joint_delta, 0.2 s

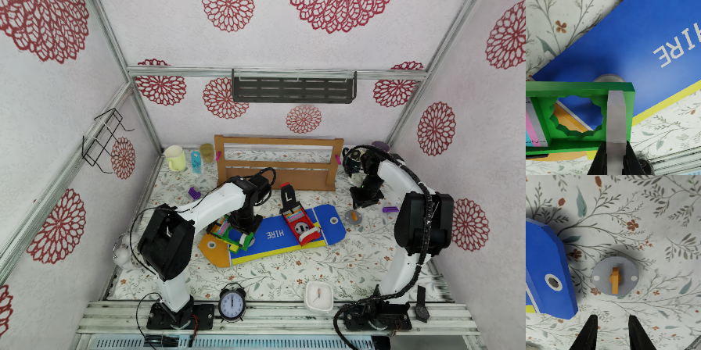R joints -2 111 89 -71 -1 -13, 359 -317 102, 0 0 -100, 19 -98 0, 28. L joints -37 102 78 -68 1 -13, 247 110 102, -3 0 -100, -42 -91 2, 13. Camera -140 60 876, 64 -1 -77, 0 -100 1

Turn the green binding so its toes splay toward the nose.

R500500500500500500501 L492464489492492643487
